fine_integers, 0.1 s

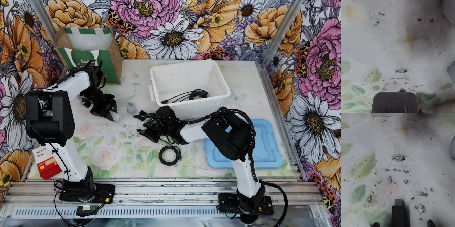R 286 129 22, 24 80 -54, 96 -28 1, 39. L 312 260 81, -7 -36 -93, 95 -30 5, 34. Camera -162 -7 844, 55 2 -83, 6 -100 2
28633,12854,2247,-18797,-14138,-10291,3908,31213,25986,8097,23148,16792,-3937,3374

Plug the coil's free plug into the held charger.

28609,12957,1242,-18909,-13971,-10142,3982,31205,25982,8122,23147,16788,-3929,0
